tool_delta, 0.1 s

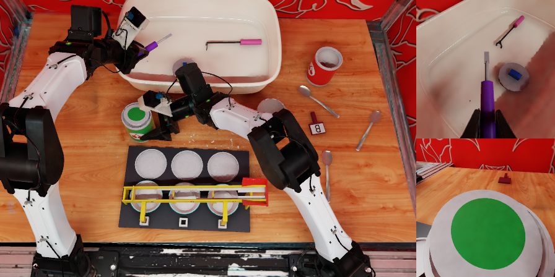R -152 820 372, -92 30 -24, -25 2 97, 76. L -152 738 547, 56 64 52, 68 0 -73, 15. Camera 860, 3 93 37, 100 -3 0

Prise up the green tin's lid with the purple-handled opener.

R501497503501500500459 L501494507503501499485
